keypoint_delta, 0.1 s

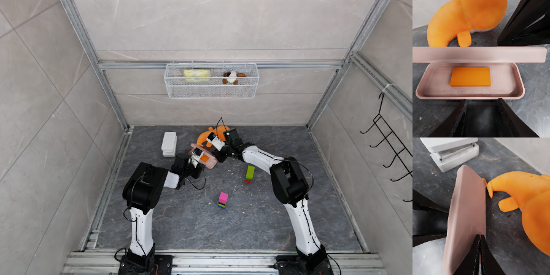R 36 839 608, -58 70 42, 59 1 81, 4. L -40 884 564, 51 56 66, 80 -1 -61, 44. Camera 901, 0 76 65, 100 1 0

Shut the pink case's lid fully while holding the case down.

R488481483495492507502492514 L500500500497500503504500497
